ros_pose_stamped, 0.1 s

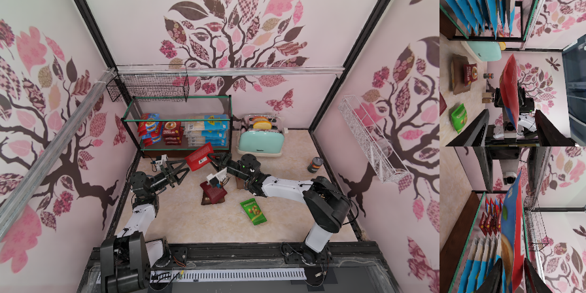R 336 99 254, 49 87 0, -1 0 100, 28. L 294 208 251, 56 -83 4, 0 5 100, 57. Camera -123 61 883, 64 0 -77, -2 -100 -1
right_pose: {position: {x: 0.3358, y: 0.0986, z: 0.2535}, orientation: {x: 0.179, y: 0.683, z: 0.685, w: 0.182}}
right_gripper: {position: 0.0284}
left_pose: {position: {x: 0.2938, y: 0.2078, z: 0.2514}, orientation: {x: 0.660, y: 0.210, z: 0.203, w: 0.692}}
left_gripper: {position: 0.0574}

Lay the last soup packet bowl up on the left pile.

right_pose: {position: {x: 0.3357, y: 0.0985, z: 0.2533}, orientation: {x: 0.179, y: 0.683, z: 0.685, w: 0.182}}
right_gripper: {position: 0.0254}
left_pose: {position: {x: 0.3072, y: 0.1986, z: 0.2474}, orientation: {x: 0.654, y: 0.230, z: 0.200, w: 0.693}}
left_gripper: {position: 0.0579}
